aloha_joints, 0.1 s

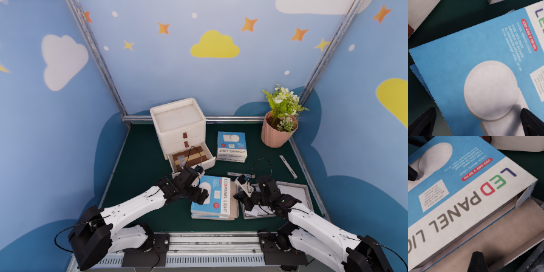R joints 31 52 21 -15 -27 -3, 176 -107 96, 30 71 -64, 76 -58 -30, 0. L joints -46 68 42 -29 7 -19, 196 73 112, 31 -48 -82, -54 -80 26, 92. Camera -127 59 897, 65 -1 -76, 0 -100 1
[-0.803, 1.193, 0.725, -0.498, 0.115, -0.335, 0.99, 0.544, 0.901, 0.368, -0.259, -0.474, -0.046, 0.00]

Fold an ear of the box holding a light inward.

[-0.802, 1.203, 0.744, -0.511, 0.110, -0.331, 1.00, 0.713, 0.827, 0.294, -0.120, -0.257, 0.053, 0.00]
